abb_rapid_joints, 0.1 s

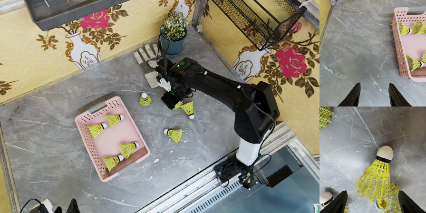R joints 15 116 90 -66 -2 0, 360 -204 64, -2 0 -100, 25 -97 -1, 77. L joints 1 24 35 -54 0 0, 185 303 172, 74 0 -67, 0 -100 0, 44. Camera 155 -3 754, 29 -17 -94, -48 -88 1
T_ROB_R: MoveAbsJ [15.0,116.1,90.4,-66.3,-1.6,0.5], vmax, fine, tool0;
T_ROB_R: g_MoveTo 77.0;
T_ROB_L: MoveAbsJ [1.2,24.3,35.5,-53.9,0.3,0.5], vmax, fine, tool0;
T_ROB_L: g_MoveTo 44.3;

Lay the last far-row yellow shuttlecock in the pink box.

T_ROB_R: MoveAbsJ [14.8,118.3,87.6,-60.8,-1.8,-0.4], vmax, fine, tool0;
T_ROB_R: g_MoveTo 77.2;
T_ROB_L: g_MoveTo 44.9;
